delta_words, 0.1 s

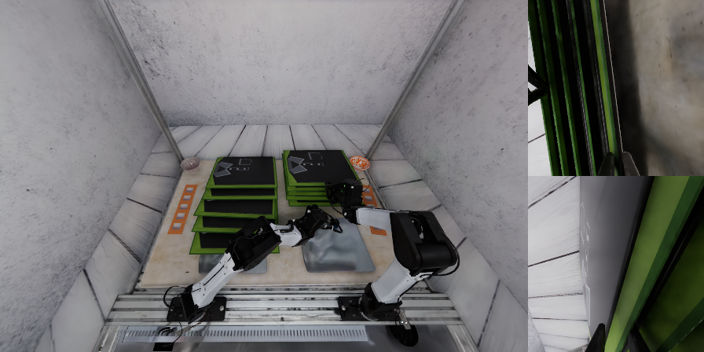R 308 693 539, -20 43 88, 17 90 -40, 21. L 243 756 456, 38 36 85, -11 93 -35, 4. Camera 801, 0 75 66, 100 1 0

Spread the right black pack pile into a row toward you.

R right 1 down 2 near 2 tipnear 1 open 1 L close 4
